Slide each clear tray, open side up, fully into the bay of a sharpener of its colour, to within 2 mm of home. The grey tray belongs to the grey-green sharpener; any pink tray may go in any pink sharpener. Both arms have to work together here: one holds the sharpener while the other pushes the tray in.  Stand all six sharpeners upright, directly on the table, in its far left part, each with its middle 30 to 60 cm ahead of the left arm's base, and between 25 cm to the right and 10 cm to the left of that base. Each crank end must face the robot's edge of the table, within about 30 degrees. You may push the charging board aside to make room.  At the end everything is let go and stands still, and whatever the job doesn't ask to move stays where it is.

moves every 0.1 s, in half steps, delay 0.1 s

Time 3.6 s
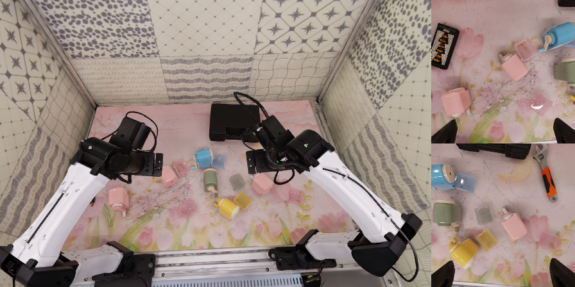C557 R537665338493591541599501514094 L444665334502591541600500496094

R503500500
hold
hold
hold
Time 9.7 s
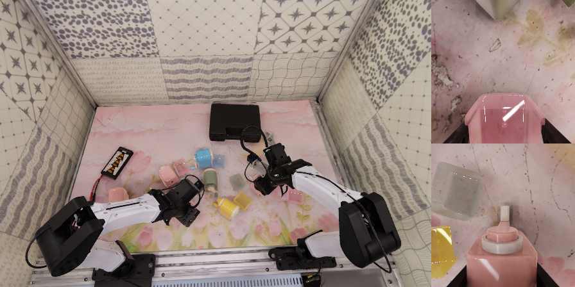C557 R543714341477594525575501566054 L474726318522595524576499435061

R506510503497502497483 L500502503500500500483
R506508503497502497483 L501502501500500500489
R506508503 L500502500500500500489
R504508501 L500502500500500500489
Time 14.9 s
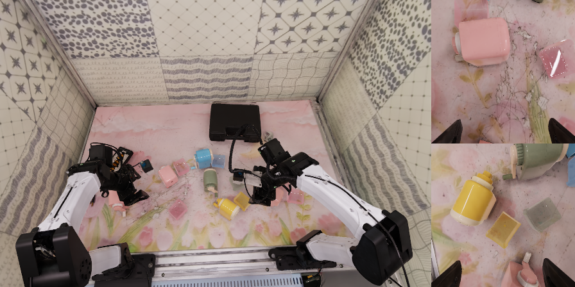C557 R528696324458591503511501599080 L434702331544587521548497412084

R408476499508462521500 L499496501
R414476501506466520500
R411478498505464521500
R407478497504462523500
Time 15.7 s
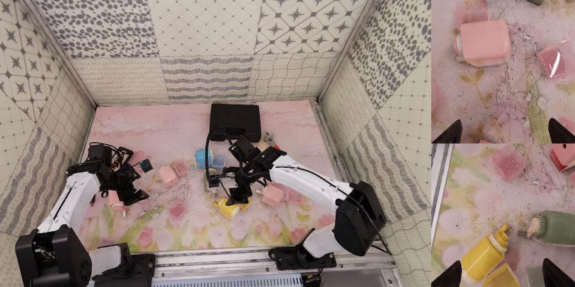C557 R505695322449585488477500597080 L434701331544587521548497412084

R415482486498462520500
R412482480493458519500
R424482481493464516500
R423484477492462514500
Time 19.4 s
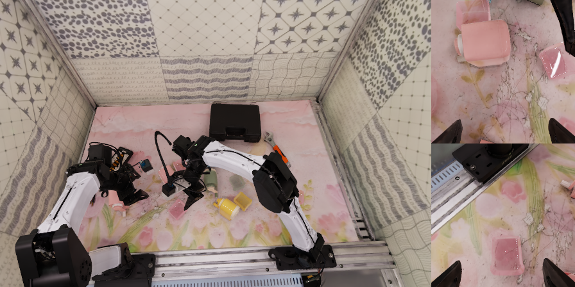C557 R466701317454571447426502567081 L434701332544587522548497412084

R500560508
R500576508
R496580510
R496560507504498504500
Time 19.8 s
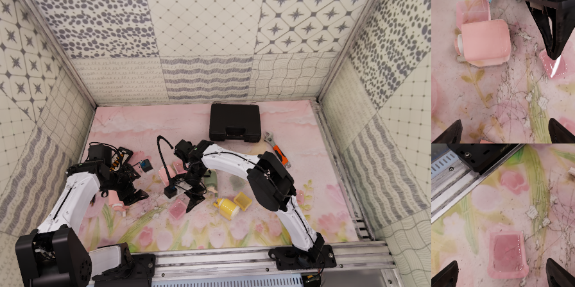C557 R466710318455571446427504568086 L434701332544587522548497412084

R497560509
R496556510503498506500
R497554509503500506500
R500552506
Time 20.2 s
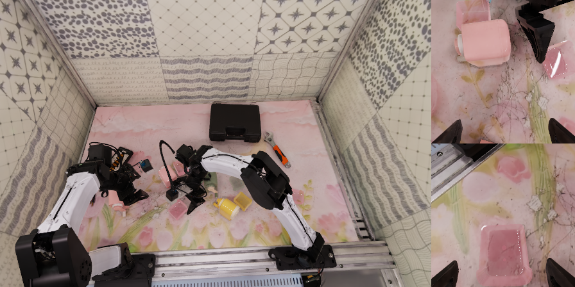C557 R466719319455571447427504568086 L434701332544587522548497412084

R499536501
R496520502504498504500
R496510496504496504481
R497510489503496503481
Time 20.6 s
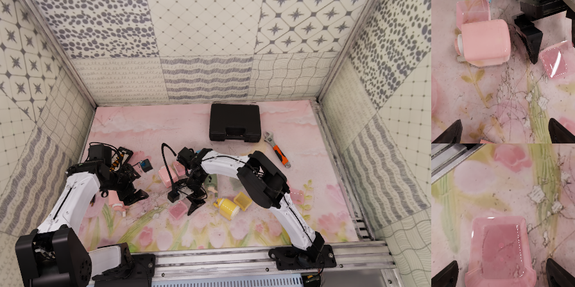C557 R466723320454571447427503568082 L434701332544587522548497412084

R498510487501496501460
R498510490501496501467
R501508493501498501481
R501508493500498500482
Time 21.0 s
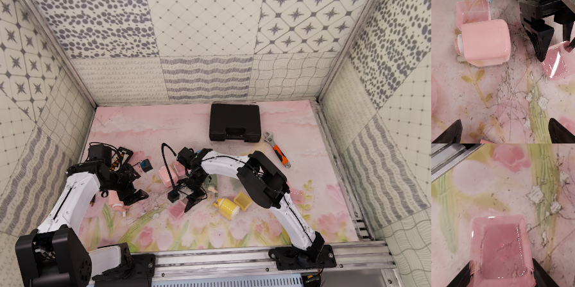C557 R465724320453571447427502568054 L434701332544587522548497412084

R501508493500498500482
R501508493
R501508493
R501508493
R503496500
R504482507504500498490
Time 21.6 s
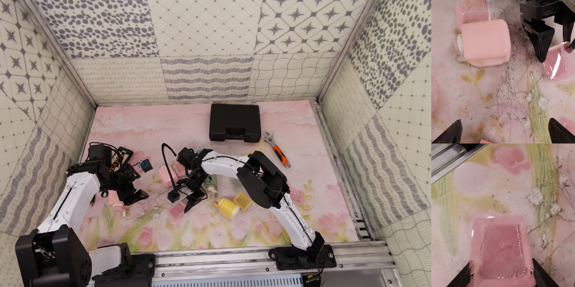C557 R465724319452570447427502568054 L434701332544587522548497412084

R502452510507500501490
R499424513507502504490
R499422513507502504490
R502396521510504507490
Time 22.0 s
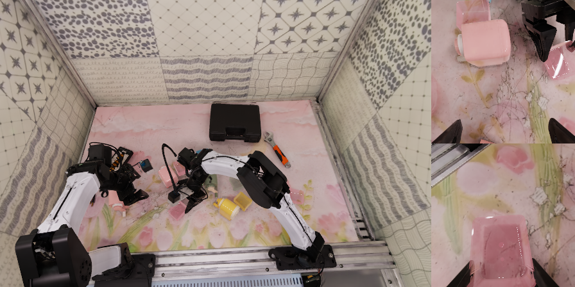C557 R466723319454570446426504568054 L434701332544587522548497412084

R509378528510508507490
R512382528509508505490
R532388533504514504490
R553400537503520500490
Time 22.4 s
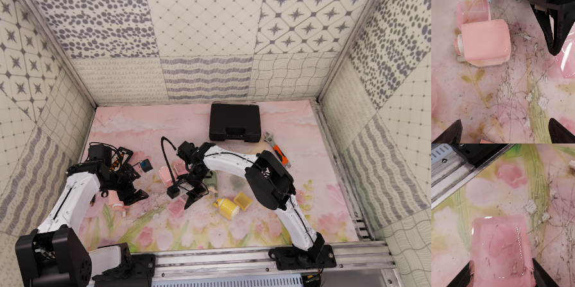C557 R466713319453570447427502568054 L434701332544587522548497412084

R563410535500522497490
R573420536499526499490 L525498499501506499500
R575430540499526499490 L551498498504512496500
R579440541499528499490 L569496499507516493500
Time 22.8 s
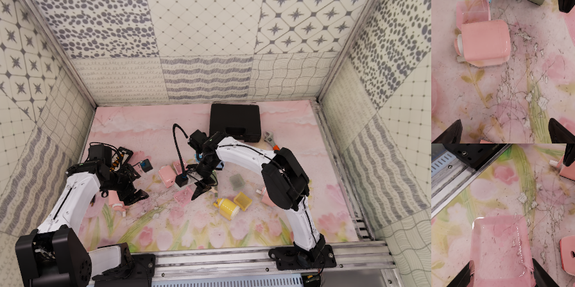C557 R474703325448570451433502574054 L434701332544587522548497412084

R575446549502528504490 L582496500505518489500
R575452549504526507490 L588494506505520486500
R572454549506526508490 L596492508504522484500
R546456538507518510490 L571494509502514486500
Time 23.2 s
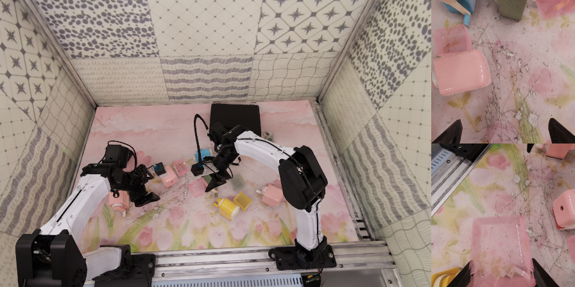C557 R488700333442570459446505584054 L447701330549586517536499407084

R544458535509516511490 L572490511501514484500
R549460538509518511490 L578484516505516483500
R563462541507520510490 L597478517507522481500
R554460539507518510490 L583474520507518481500
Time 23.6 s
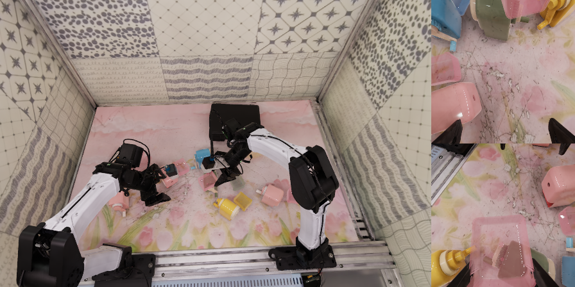C557 R496699337439570464453504588054 L456701330553584514528498404084

R552460538507518510490 L584472524507516481500
R558462532506518508490 L591474520507518481500
R568464533503522508490 L607476515505524480500
R555462529504518507490 L584480513504518481500
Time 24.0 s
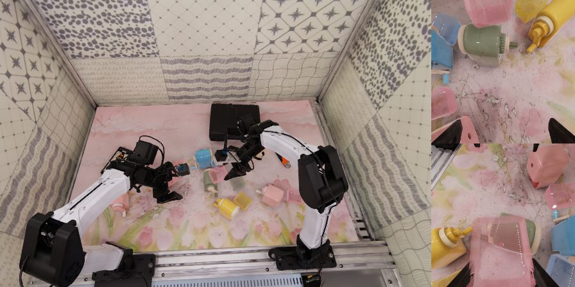C557 R507698345434570472464504593054 L469700331559580509516499401084

R555462529504518507490 L581478516504516481500
R557464529504518507490 L588476514502518480500
R569464532503522508490 L606474512504524479500
R556464525504518507490 L587478510504520481500
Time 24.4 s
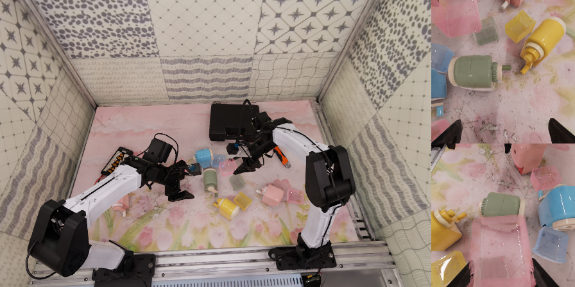C557 R514698350431569478473503596054 L479699331563577505508499400084

R555464529504518507490 L587478510502520480500
R555464535504518507490 L591476509502520480500
R565466542504522507490 L606476510501526479500
R555466538504518507490 L585480506501520482500
